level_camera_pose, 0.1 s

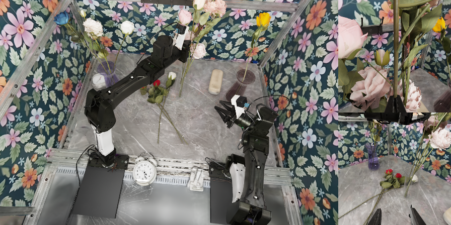R 227 668 383, -73 11 67, 68 0 73, 34. L 93 562 645, 65 11 76, 76 -3 -65, 4. Camera 946, 1 89 46, 100 -1 0
R557667346427511567568500573034 L523641411565511576576497435004

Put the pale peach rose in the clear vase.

L521645412565508576576495435000
